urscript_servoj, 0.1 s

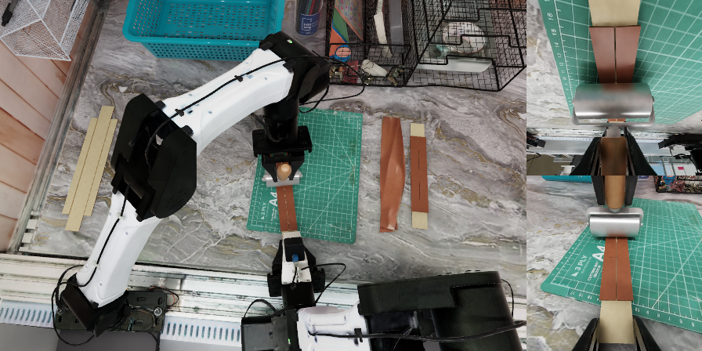R joints 96 114 42 -16 66 88, 124 -29 13, 90 9 -42, 10 -99 1, 29. L joints -43 139 123 -92 19 -47, 251 -13 73, -43 -4 -90, 10 -99 -1, 22. Camera -1 -3 721, 36 4 -93, 2 -100 -4
servoj([1.6737, 1.9981, 0.7359, -0.2839, 1.1476, 1.5309]) # right
rq_move(170) # right
servoj([-0.7579, 2.4195, 2.1507, -1.6036, 0.3329, -0.8131]) # left
rq_move(189) # left

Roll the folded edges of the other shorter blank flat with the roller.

rq_move(255) # right
servoj([-0.7068, 2.4685, 2.2212, -1.5275, 0.1943, -0.7783]) # left
rq_move(255) # left
